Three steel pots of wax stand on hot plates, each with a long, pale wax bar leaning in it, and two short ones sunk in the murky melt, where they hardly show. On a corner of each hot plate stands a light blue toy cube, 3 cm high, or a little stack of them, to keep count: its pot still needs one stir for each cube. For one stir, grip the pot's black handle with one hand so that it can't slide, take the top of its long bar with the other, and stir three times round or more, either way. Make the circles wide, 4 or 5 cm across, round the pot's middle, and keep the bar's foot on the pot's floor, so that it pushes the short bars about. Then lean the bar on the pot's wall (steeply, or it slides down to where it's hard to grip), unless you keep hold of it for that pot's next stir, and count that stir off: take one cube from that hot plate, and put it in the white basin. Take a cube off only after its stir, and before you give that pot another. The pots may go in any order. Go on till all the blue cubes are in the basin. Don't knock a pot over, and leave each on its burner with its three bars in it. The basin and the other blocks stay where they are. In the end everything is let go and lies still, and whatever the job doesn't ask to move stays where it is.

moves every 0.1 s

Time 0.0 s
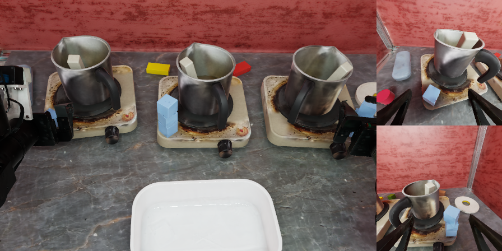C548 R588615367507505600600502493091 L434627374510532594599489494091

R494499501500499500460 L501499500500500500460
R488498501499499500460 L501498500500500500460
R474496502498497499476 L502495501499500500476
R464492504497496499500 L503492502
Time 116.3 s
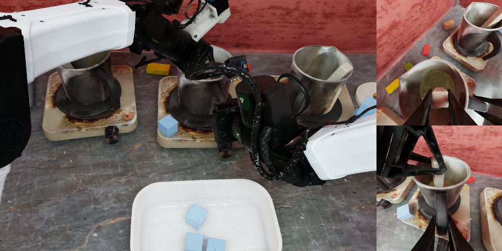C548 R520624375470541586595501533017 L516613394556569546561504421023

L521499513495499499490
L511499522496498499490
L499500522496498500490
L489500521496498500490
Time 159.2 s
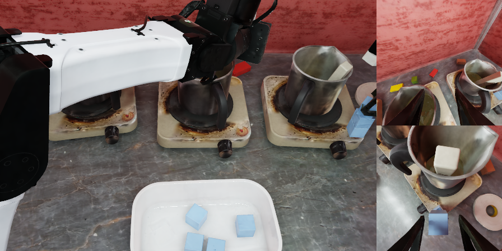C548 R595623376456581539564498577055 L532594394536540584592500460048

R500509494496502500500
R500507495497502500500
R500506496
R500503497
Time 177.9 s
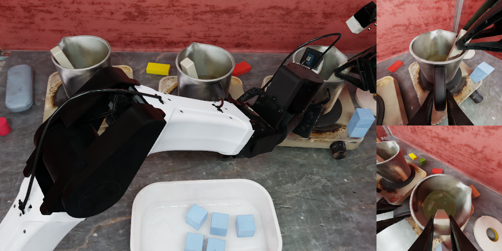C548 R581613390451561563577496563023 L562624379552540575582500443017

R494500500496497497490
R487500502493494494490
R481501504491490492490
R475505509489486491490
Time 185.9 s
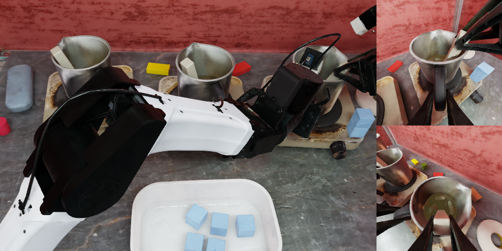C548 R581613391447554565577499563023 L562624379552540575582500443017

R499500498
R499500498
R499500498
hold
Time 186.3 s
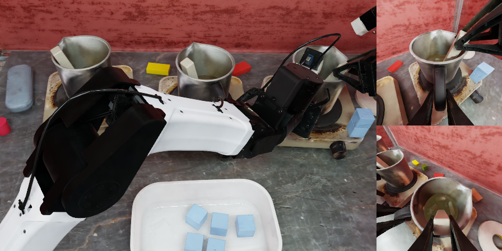C548 R580613391446553565577500564023 L562624379552540575582500443017

hold
hold
hold
R500500499500500500534 L500501500499500500532
R500500499500500500534 L500501500499500500532
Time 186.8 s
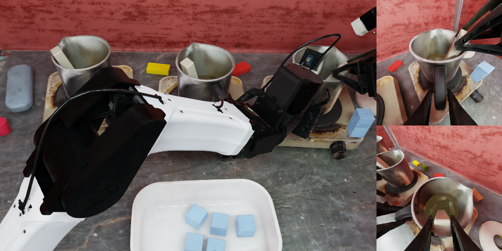C548 R580613391446553565577501564041 L562625378552542575582500443035

R500500499500500500527 L500499500500500499525
L503492502502500496500
L505488503503500495500
L505487503503500495500
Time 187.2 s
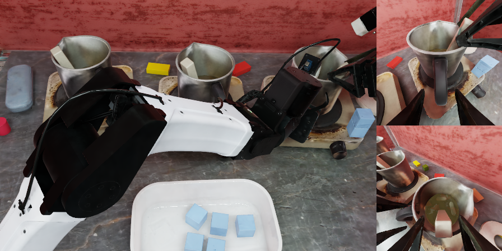C548 R580613390445553565577501564055 L561627378551544574582501443048

L505487503503500495500
R502495499 L503486501502499496500
R503489498 L500485498502500497500
R505479496499501499500 L496479494
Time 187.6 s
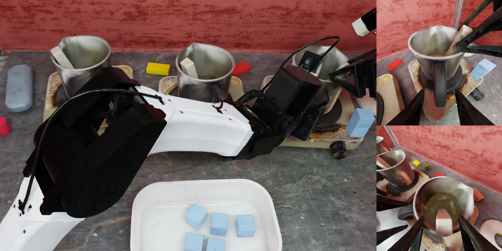C548 R580613390445553565577502564055 L562626378552542575582500443048

R506469495499502499500 L491472491
R509470492499506498500 L488466490501498499500
R511476488497510497500 L486465490
R515493482493515496500 L480470497500496501500
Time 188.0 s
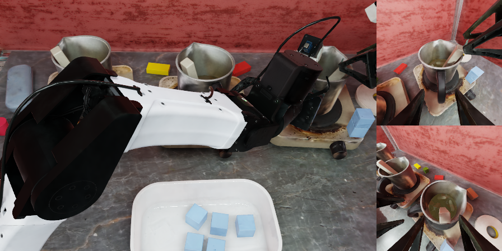C548 R582603386449554567580502560055 L559614376553537576582498443048

R518507480488520496500 L473478503499494503500
R519519479486522496500 L467485513498492504500
R520522482485523496500 L462488520497491504500
R517519487488520496500 L463493523497491505500
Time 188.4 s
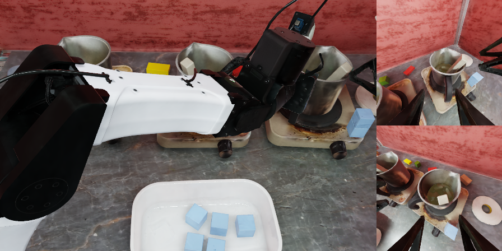C548 R587606379463563568590505544055 L552605379550537578585497447048

R516517489489520496500 L462493525497490504500
R514516489490519495500 L464493525498491504500
R512515489490518495500 L469492522498492504500
R513515489490518495500 L467488525499491503500
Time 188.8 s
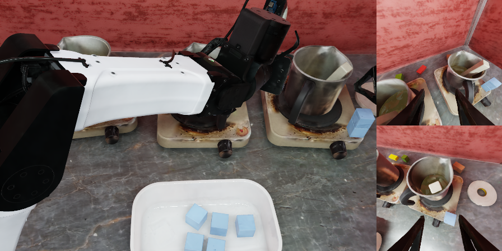C548 R590610375476570567596506528055 L542604386543539582589498455048

R514517488490519495500 L467483527499491503500
R513518489491518496500 L470480525500492502500
R513519490491517496500 L472477524500493501500
R512517493492515496500 L476480519500494501500
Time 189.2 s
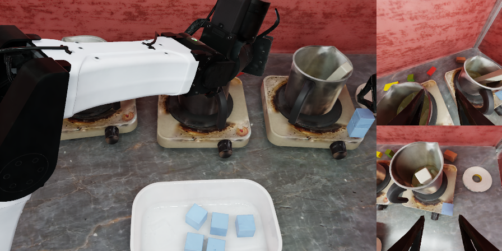C548 R593615372488577563599506512055 L533600394536540584592498461048

R511515495494513495500 L480484516500495501500
R509514496495511496500 L483486513500496501500
R508511497496509496500 L487489509
R507510501497507496500 L489488508
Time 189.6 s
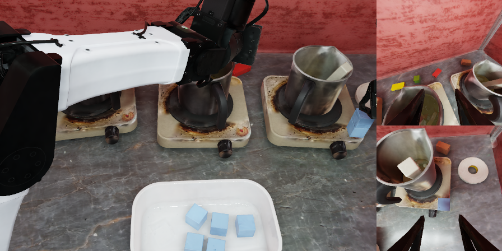C548 R594618370495580560600504503055 L528598398533540586594498465048

R505510503498506496500 L491488507
R504512504498505497500 L491487507
R504513505498505497500 L491488507500499501500
R505513506498504497500 L491489507
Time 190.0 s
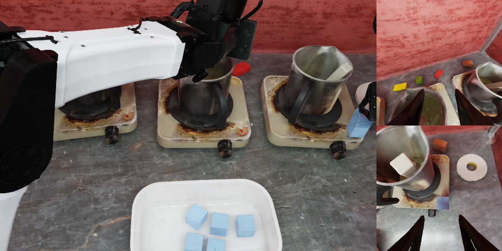C548 R595620369497581559600504499055 L526597400532540586594498466048

R504514507498504496500 L491488506
R504513507498503497500 L494490504
R503511506498502497500 L495492503
R504508506499502497500 L497492501
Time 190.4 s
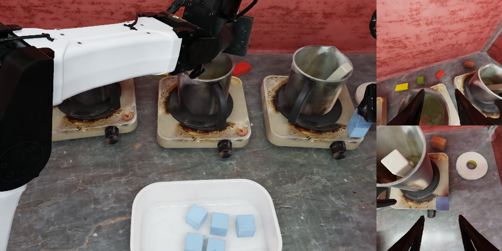C548 R595621370498581558600504498055 L525597401531540586594498467048

R504507506499502497500 L498492501
R503507506499502497500 L497492501
R503507506499501497500 L497492501
R502506505 L497493501
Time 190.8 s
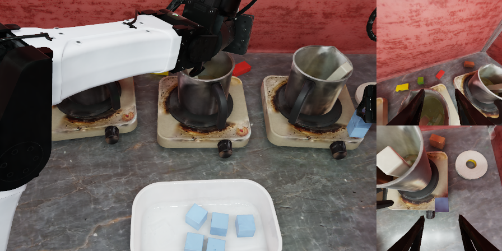C548 R595623370500582557600503496055 L525596401531541586594498466048

R502502504 L498495501
R501499503 L498496500
R501498502 L500497500
L500499500
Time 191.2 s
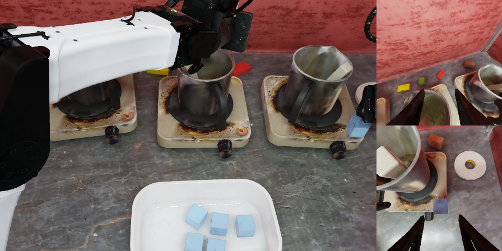C548 R596623371501582557600501496055 L524595401531541586594499466048

hold
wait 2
R500506504
R499512507
R499513508
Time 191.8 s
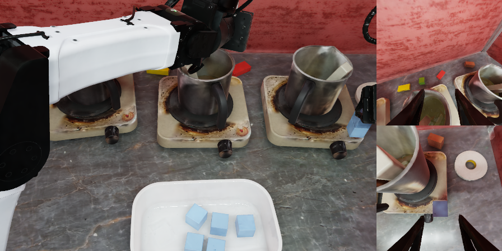C548 R596625372501582557600501496055 L524594401531541586594499466048

R499514507
R499512505
R500513503
R499514501
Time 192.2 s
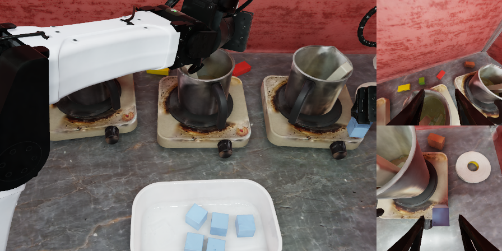C548 R596628375501581558600501497055 L524594401531541586594499466048

R499513501
R499513501
R499513501
R499512500
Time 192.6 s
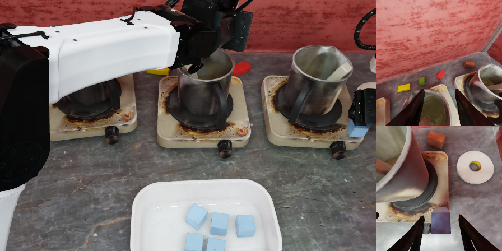C548 R596631376501581558600501497055 L524594401531541586594499466048

R499510498
R499507497
R499506496
R499506496
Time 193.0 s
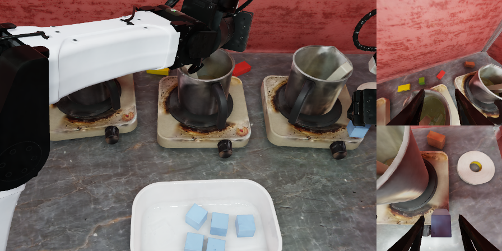C548 R596631377501581559600501497055 L524594401531541586594499466048

R499506495
R499505496
R499503498
hold
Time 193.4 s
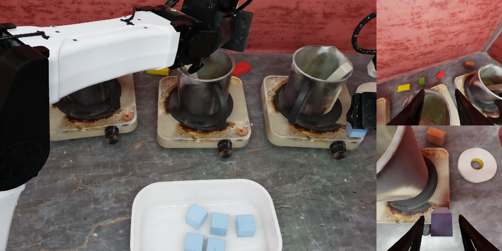C548 R595632376501582558600501497055 L524594401531541586594499466048

hold
R500501499500500500460
R500501499500500500460
R500500500500500500477
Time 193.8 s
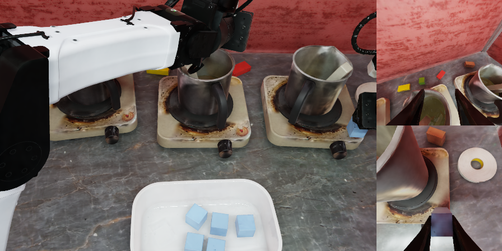C548 R595633376501582558600501496029 L524594401531541586594499466048

R500500499500500500486
R500500499500500500486
R500500499500500500486
R500494499
R500489499
R499481498
R497473498
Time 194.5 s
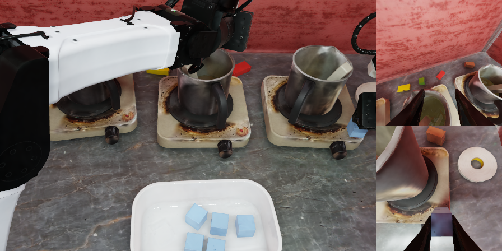C548 R595632375501582557600501496029 L524594402531540586594499466048

R487468493500499500490
R477463491502498500490
R467465487503497500490
R464470485503498500490
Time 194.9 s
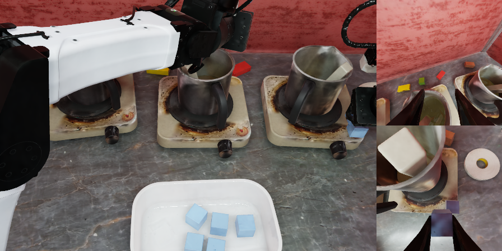C548 R587626372499583556600501500029 L524594402531540586594499466048

R465476483502499500490
R466484479501500500490
R466490476500500500490
R466492476
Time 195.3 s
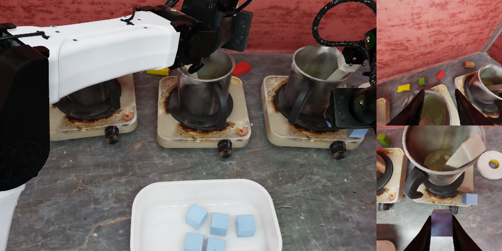C548 R573622366496582557600501505029 L524594402531540586594499466048

R479492483
R480491485501502500490
R477491483501501500490
R468491480501500500490
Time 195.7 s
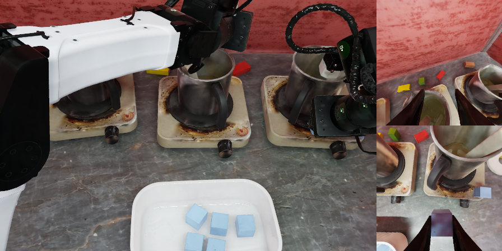C548 R563621360495583556600501508029 L524594402531540586594499466048

R476491484
R479492485502501500490
R478494484502501499490
R470494481502500499490
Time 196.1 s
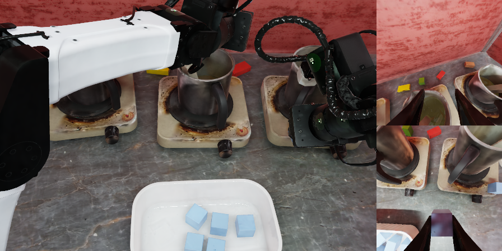C548 R553621354492583556599501512029 L524594402531540586594499466048

R478493486
R480493487502502500490
R478493487502502500490
R469493483502500500490
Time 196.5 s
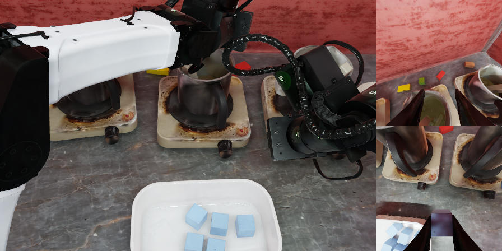C548 R543621348490583556599501516029 L524594402531540586594499466048

R477493489
R478494492501502500490
R474493493502502500490
R465492490503500500490
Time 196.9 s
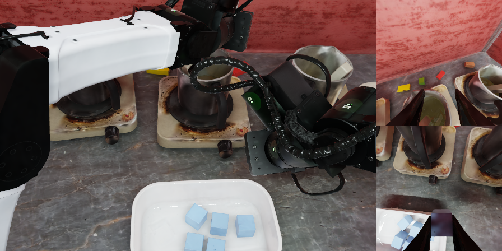C548 R533623343489583554598501519029 L524594402531540586594499466048

R473491493503500501490
R475492494503501501490
R473493494503502501490
R464494491503500501490
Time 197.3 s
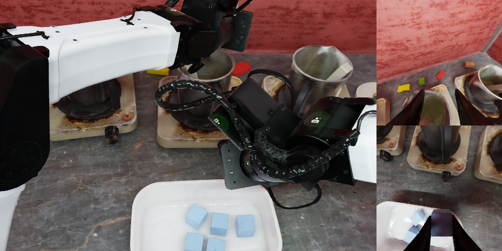C548 R523624337487583554597501523029 L524594402531540586594499466048

R472493494
R474494495503502501490
R471495495503502501490
R463498492503501500490
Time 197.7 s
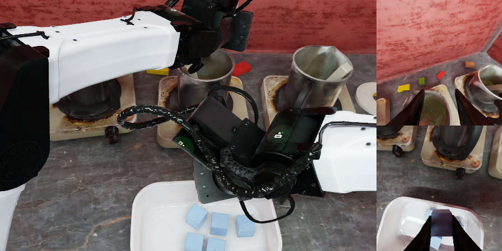C548 R513626333485583553597501525029 L524594402531540586594499466048

R472497494
R474499495503501500490
R473501495503501501490
R467504494503501501490
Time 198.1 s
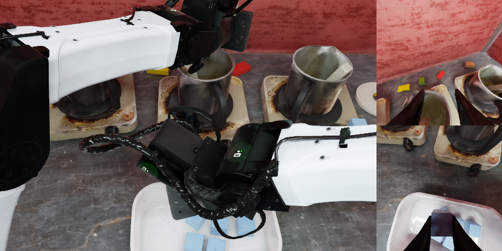C548 R504629328484584553596501528029 L524594402531540586594499466048

R466510493
R468513496503501502490
R478516501504502502490
R486518505504502502490
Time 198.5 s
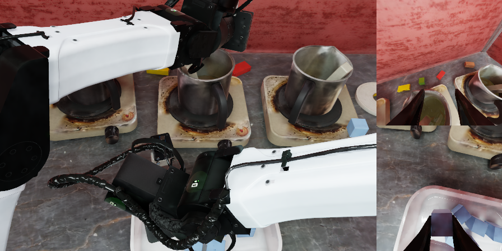C548 R496637324484584552596500529029 L524594402531540586594499466048

R491508507504502503490
R496510507504502502490
R499513506504501501490
R500516506503501500490
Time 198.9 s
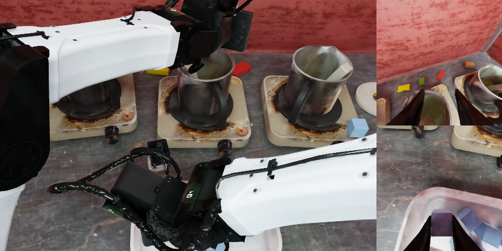C548 R494642325482583553596502529029 L524594402531540586594499466048

R501512505503501499490
R499508505503501499490
R499506505503501500490
R501508505503501499490
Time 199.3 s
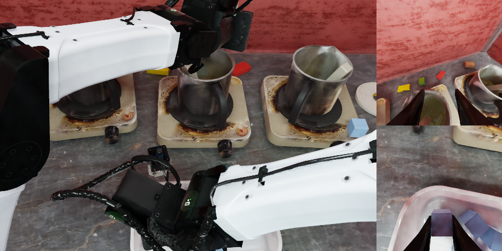C548 R494645325481583553596503529029 L524594402531540586594499466048

R502510504502501498490
R502510504502501498490
R502509504502501499490
R502506504
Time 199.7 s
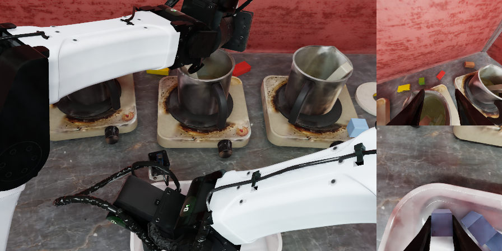C548 R494648325482583553596503529029 L524594402531540586594499466048

R502503504
R501501504
R502500504502501499490
R503501504502501498490
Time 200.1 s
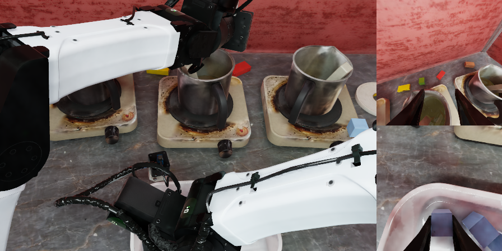C548 R493648325481583553596503529029 L524594402531540586594499466048

R503501504502501498490
R503501503
R502499502
R501499502
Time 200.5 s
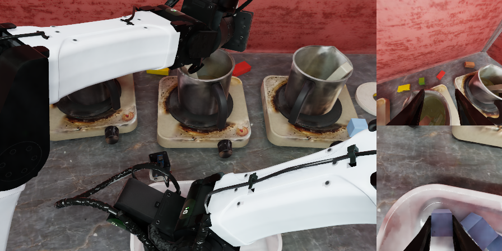C548 R494649326483582555596501528029 L524594402531540586594499466048

hold
hold
hold
R500499500500500500514
